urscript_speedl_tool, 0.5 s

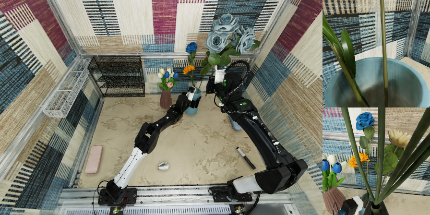R 250 458 552, -10 20 97, 99 -2 10, 8. L 222 696 659, 64 7 77, 77 -1 -64, 78. Camera 870, -1 78 62, 100 2 0

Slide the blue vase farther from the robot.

speedl(in_tool([0.001, 0.000, 0.000, 0.00, 0.01, 0.00]), a=5) # right
rq_move(255) # right
speedl(in_tool([-0.004, 0.002, 0.000, -0.01, 0.02, 0.00]), a=5) # left
rq_move(0) # left
